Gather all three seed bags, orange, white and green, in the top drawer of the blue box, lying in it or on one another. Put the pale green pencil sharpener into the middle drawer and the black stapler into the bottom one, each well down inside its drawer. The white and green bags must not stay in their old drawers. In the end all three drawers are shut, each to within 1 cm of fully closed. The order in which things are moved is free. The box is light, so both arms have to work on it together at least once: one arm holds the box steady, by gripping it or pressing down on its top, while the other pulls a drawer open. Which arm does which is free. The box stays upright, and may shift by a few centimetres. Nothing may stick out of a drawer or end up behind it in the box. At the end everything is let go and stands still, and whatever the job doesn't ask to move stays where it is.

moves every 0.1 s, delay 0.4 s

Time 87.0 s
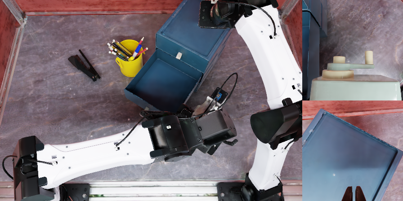C567 R547644374504583555600497496003 L538659303536580548581498442078

L483498525
L484498524503503499490
L485494525503504498490
L484491529503504496490
L486486526504503496490
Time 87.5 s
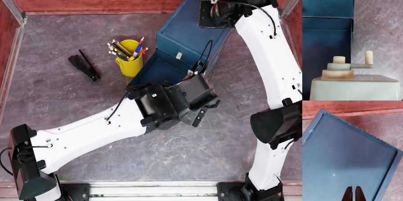C567 R547644374504583555600497496003 L526661320527583549586502449078

L487486522505503496490
L491486516504504496490
L493487514504504496490
L494486513504503496490
L493486512504502496490
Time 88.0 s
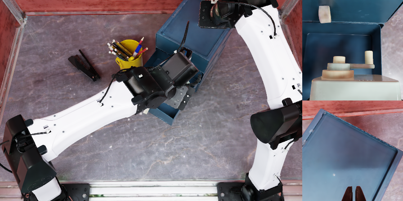C567 R547644374504583555600497496003 L519664331526584548586502449078

L495487510504502497490
L496488508504502497490
L497488508504502497490
L497488508504502497490
L496488509504502497490
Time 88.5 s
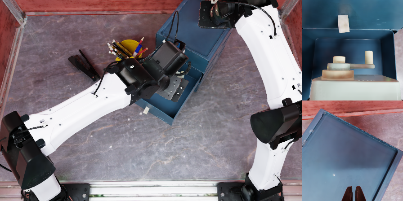C567 R547644374504583555600497496003 L516664335528584547585502447078

L498488506504502497490
L500488504504502497490
L502489502504502497490
L502489501504501497490
L502489501504501497490
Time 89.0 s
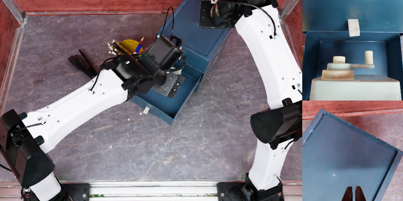C567 R547644374504583555600497496003 L514664338528584547585502447078

L501489501504501497490
L501490501503501497490
L500490500503501498490
L500491500
L500494500
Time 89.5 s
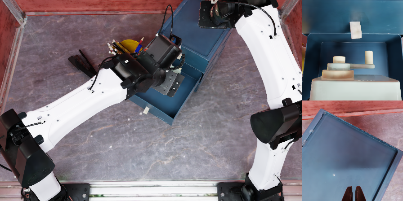C567 R547644374504583555600497496003 L515664338529583548584502446078

hold
L499502500
L499503500
L500503500
hold
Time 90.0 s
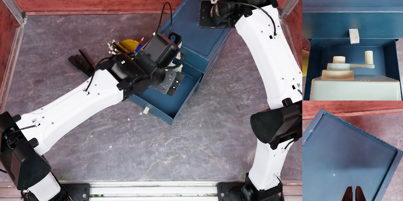C567 R547644374504583555600497496003 L515660339531581550584501446078

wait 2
L500516500
L500531499
L499529499
L501529500
L506526504503499497490
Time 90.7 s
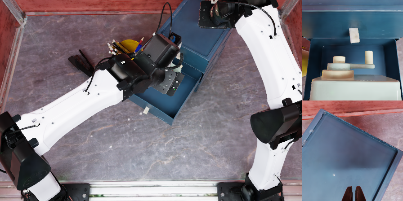C567 R547644374504583555600497496003 L515661339531581550584501445078

L506519505503499496490
L504519504502499497490
L506518505502499497490
L506520504502499498490
L504521503
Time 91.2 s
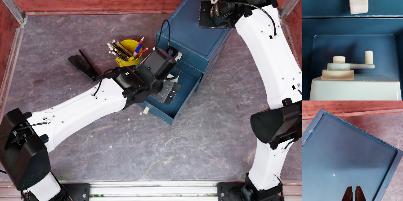C567 R547644374504583555600497496003 L513677337529583548584502445078

L504516503
L503512503
L502510503
L501511502
L501512501498499501514
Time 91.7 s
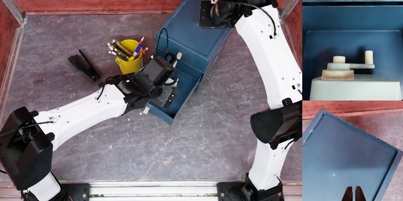C567 R547644374504583555600497496003 L514681337531581550584501445078

L500512501498499502512
L500511500498499502510
L499510499
L498507498
L498504499
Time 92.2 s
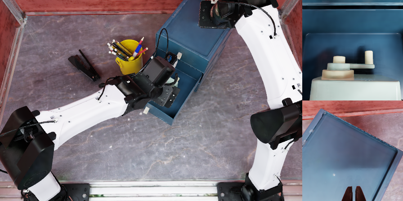C567 R547644374504583555600497496003 L515681338533580551584501445087

L498477498
L499453498
L493438492502500498500
L484434484505500496500
L470455470507500496469
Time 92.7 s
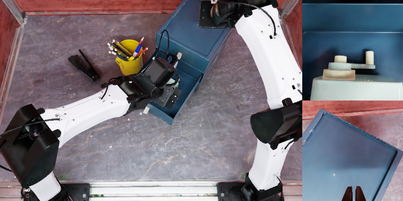C567 R547644374504583555600497496003 L514683338530581550584502446087

L467470463509500495469
L467485460509500495483
L480489473508500495500
L484487477512499491500
L485488475515499488500
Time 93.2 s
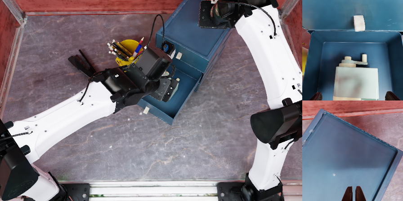C567 R547644374504583555600497496003 L509664332534576555585501447058

L481491470516499488500
L487498477519499485500
L494506486522498483500
L498509493518498485500
L504511498518498484500
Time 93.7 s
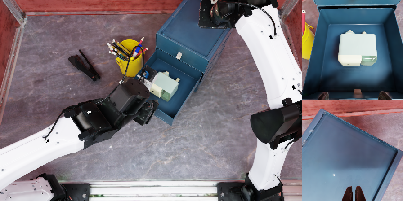C567 R547644374504583555600497496003 L499666317538568562584503445058

L508505503521498481500
L509509502521499481500
L515501513516500485500
L522482526513499486500
L531468536511500486500
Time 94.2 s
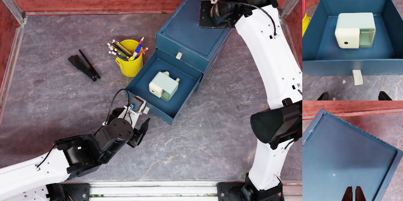C567 R547644374504583555600497496003 L496678311544551574584504447058

L534468540509501489500
L536474540507503492500
L535479539506504493500
L531480534505504494500
L530480534505504494500
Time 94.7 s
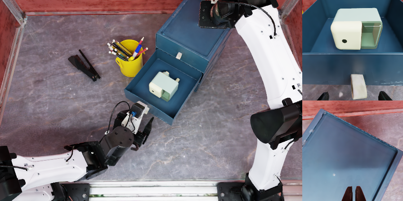C567 R547644374504583555600497496003 L501685318545541579586504449058

L531481535504504495500
L530483535504503496500
L530485536504503497500
L529488536503503498500
L526491533502504499500
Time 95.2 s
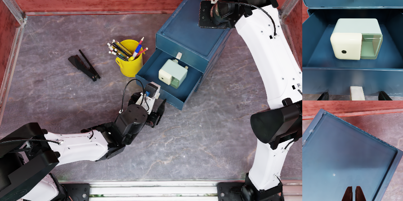C567 R547644374504583555600497496003 L511684333546538580586502449058

L526492534502504499500
L526492534502503499500
L522493527502503500500
L517494520502503500500
L512494515501503500500
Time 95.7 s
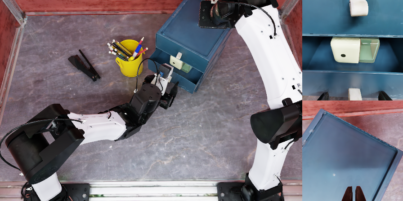C567 R547644374504583555600497496003 L521682348548536580586501449058

L509495511501503500500
L506495507501503500500
L504495504
L503495504
L495495492
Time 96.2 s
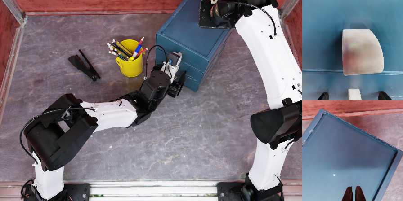C567 R547644374504583555600497496003 L526682356548535580586500448058

L486495480
L483495475
L483497473503502499500
L488494480505501496500
L491495482505501495500
L494498488505501496481
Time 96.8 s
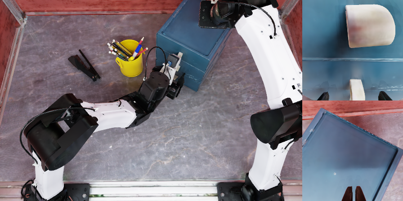C567 R547644374504583555600497496003 L522687352547540579586502448058

L497496493505501495481
L499496496505500495490
L499501496504500497500
L498506496503500498500
L498508495
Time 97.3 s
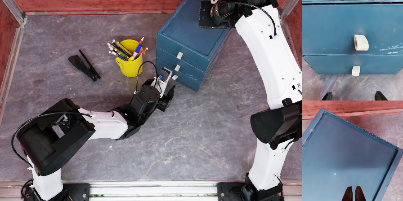C567 R547644374504583555600497496003 L518691346548539579585502447040

L498508495
L498507495
L498506495
L499504496
L500501496
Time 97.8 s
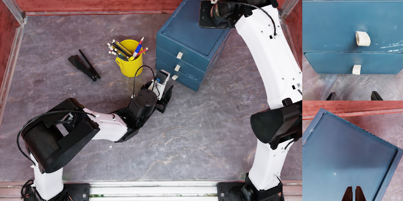C567 R547644374504583555600497496003 L517693345548536580585501448040

L500499497
L500499497
L499500496
L499500496
L500501496
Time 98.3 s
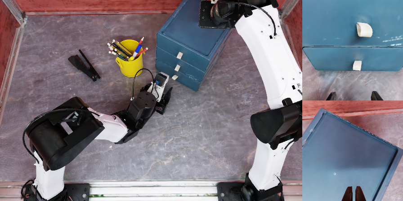C567 R547644374504583555600497496003 L517694345549535580585501448040

L500500498
hold
hold
hold
hold
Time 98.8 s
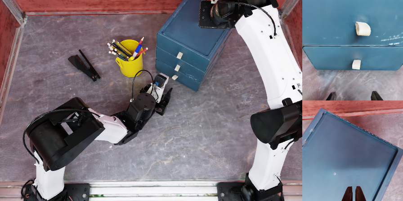C567 R547644374504583555600497496003 L517694344549534580585501447040

R499510500 L509503511
R498521500501500501500 L517506522499501501500
R498525500 L524506529
R497519503503499502500 L525504530
R495508507505499503500 L517504524
R496506506505499502500 L512506517
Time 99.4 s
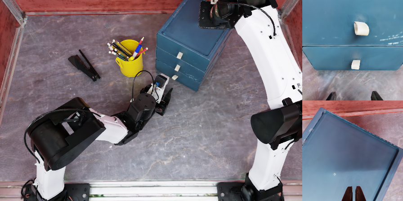C567 R547647374505584554600497496003 L519696346549534580585502447040

R496506504 L506505509
R497506502 L504503506
R497506501 L503500504499502500495
R498506499 L503499505499501500495
R498507499 L503499505500501500490
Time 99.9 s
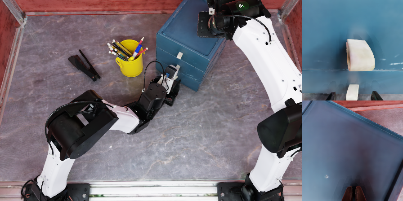C567 R547653374504582557600498496003 L525698354549534580585502448040

R498507499 L502499505500501500490
R498506498 L502499504499501500490
R498506497 L501500502499501500490
R498506497 L501500500499501500493
R498506497
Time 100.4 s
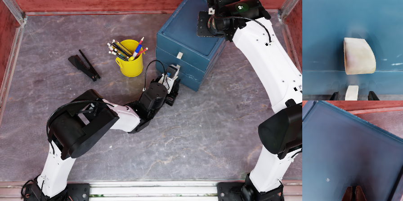C567 R547653375504581558600498496003 L526698355549534580585502447029

R499506497
R498506497
R499506497
R499506498 L500498500501499499495
R499506498 L500499500501499499495
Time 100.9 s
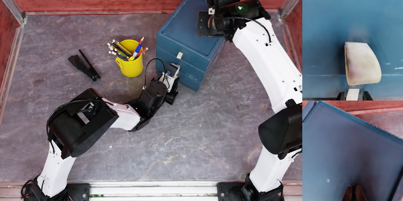C567 R547653375504581558600498496003 L526698355550535579584502446020

R499505498 L500499500500500499491
R500505498 L501499499500500499492
R500505498 L502499499500500499494
R500505498 L502499499500500499495
R500505498 L501499499500500499495
R500505498 L494499490500500499505
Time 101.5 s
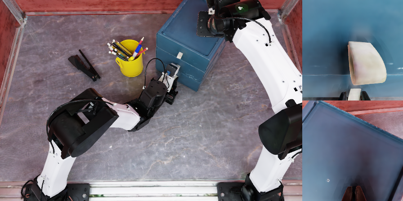C567 R547653375504581559600498496003 L525698356549535580585502447015

R500505498 L488499481
R500505498 L479499470499500501500
R500505498 L474499463497500502500
R500505498 L477499468496499503500
R500505498 L477498468496499503500
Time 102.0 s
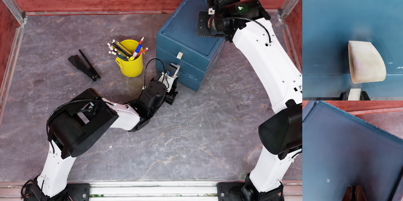C567 R547653375504581559600498496003 L524698354550534580584502446015

R500505498 L476498467496499504500
R500505498 L476498466496499504500
R500505498 L475498465496499505500
R500505498 L475498464497499505500
R500505498 L476497466497499505500
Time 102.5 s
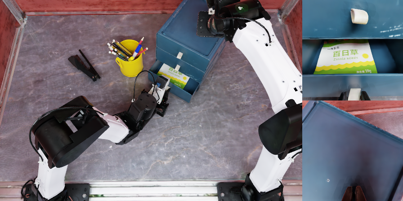C567 R547653375504581559600498496003 L516698341550538578584500446015

R500505498 L475497466497499505500
R500505498 L474497465497499505500
R500505498 L478496472498499504500
R499505498 L483496480500499503500
R499505498 L488496487501498502500
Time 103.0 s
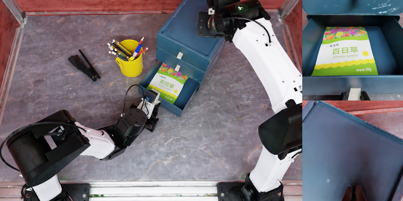C567 R547653375504581559600498496003 L508698327549544575584499446015

R500505498 L491496491502498502500
R499505498 L493496495502498502500
R499490498 L494495498
R499475497497500501500 L494496498
R498465498 L494496499
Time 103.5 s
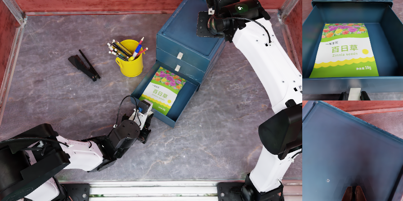C567 R547653375504581559600498496003 L503698319548547574584500445015

R490466489501504504500 L494496499502499502526
R484470479504509507500 L495496500502499501526
R480476475505511508500 L496497501501499501516
R480473475507513510500 L489502487500500502517
R483468477510515511500 L481502474499500502517
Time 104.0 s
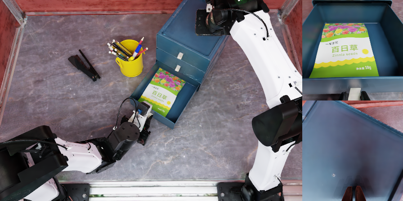C567 R545650373503586551600498498003 L502698318548547574584500446024

R483470476510516511500 L476500464499500501510
R490470486511514509500 L482499475
R489473487510515509500 L490501490
R484480481508515510500 L495505499498497500500
R479484475506515510500 L497505501498498500500
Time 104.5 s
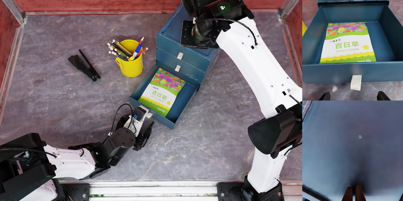C567 R533653358501590544599503490003 L497696311548546575583503445055

R479492472503514507520 L498505501
R484493478504516505520 L498505500
R488495483504517504511 L498505500
R489501485503517502500 L499505500
R487507487502517501500 L499504500
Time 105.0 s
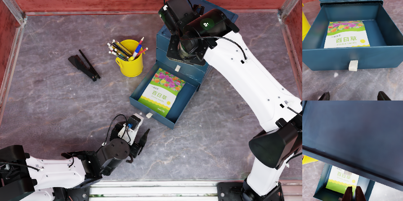C567 R524655346502591541597507479012 L496695308548545575583503445056

R486513488501517499500 L500503500
R487520491500516499500
R489522495501516499500
R491520499502515500500
R493509504504512502500
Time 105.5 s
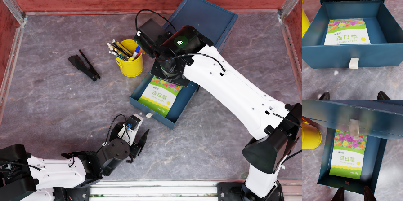C567 R516661334509594532594503465022 L495696308547546575584502446056

R494507507505509503500
R494505509506507504500
R493507510506506504500
R491506512506505504500
R490504513506505505500
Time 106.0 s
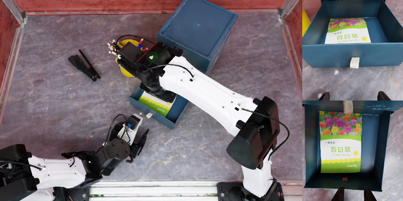C567 R513673328518596523589495454022 L495696308547547575584502446056

R491501514507504505500
R491499513507504505500
R491498513507504504500
R491499513507503504500
R492499513506503504500
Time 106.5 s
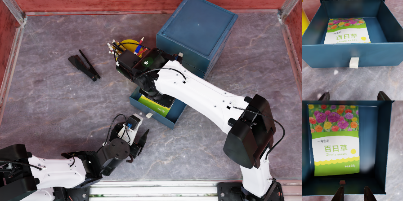C567 R512680327520596520587492451022 L495696308547547575584502446056

R493496514507503504500
R494493514507503505500
R494491514507502505500
R494491514507502504500
R494490515508502504500
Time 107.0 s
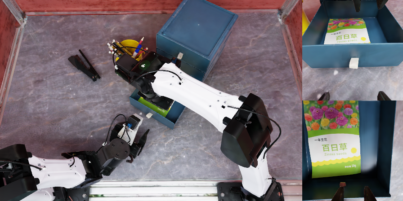C567 R512683326521596519586492449022 L495696308547547575584502446056

R495489515508502504500
R495490514507502504500
R497490512506501503500
R498490510505501502500
R499492506504501501500
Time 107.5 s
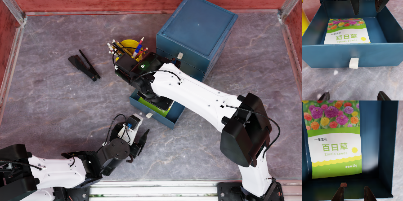C567 R511683326519596519586493449022 L495696308547547575584502446056

R501494504
R502497501
R501497500
R501497500
R501497499
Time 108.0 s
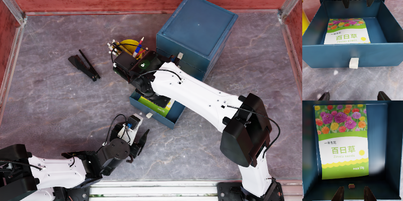C567 R509681329517595524585498448022 L495696308547547575584502446056

R501498499
R501498499
R501498499
R501498499
R501498499
R501498499
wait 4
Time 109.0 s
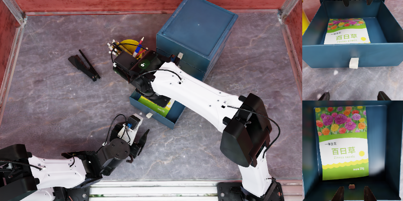C567 R509681329518595524585498447022 L495696308547547575584502446056

hold
R504507495494498504500
R508514490488496508500
R512520485482495511500
R510524482480493513500
R503530482481492513500
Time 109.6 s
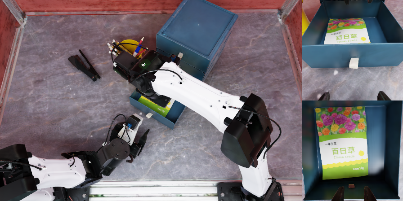C567 R510681329517596524585498447022 L495696308547547575584502446056

R499534482483492512500
R494538487489493510500
R491538492493494507500
R490531496497496506500
R490528499498497505500
